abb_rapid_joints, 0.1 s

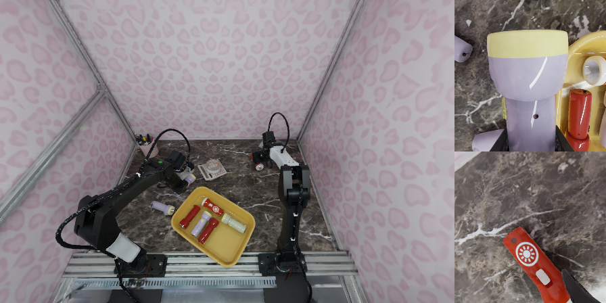R joints 2 123 98 -39 -7 -12, 521 -261 72, 42 14 -90, 29 -96 -2, 61. L joints -27 93 75 -60 2 10, 300 154 127, 15 -12 -98, -58 -82 1, 37. Camera -98 -65 898, 63 -1 -77, -1 -100 0
T_ROB_R: MoveAbsJ [1.9,122.7,97.8,-38.5,-6.9,-12.3], vmax, fine, tool0;
T_ROB_R: g_MoveTo 61.4;
T_ROB_L: MoveAbsJ [-26.8,93.0,75.2,-60.4,1.5,9.6], vmax, fine, tool0;
T_ROB_L: g_MoveTo 37.2;

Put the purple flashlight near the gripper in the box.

T_ROB_R: MoveAbsJ [2.6,126.0,98.9,-35.7,-5.6,-11.0], vmax, fine, tool0;
T_ROB_R: g_MoveTo 61.7;
T_ROB_L: MoveAbsJ [-41.4,88.2,68.0,-58.7,-1.9,-6.2], vmax, fine, tool0;
T_ROB_L: g_MoveTo 0.4;
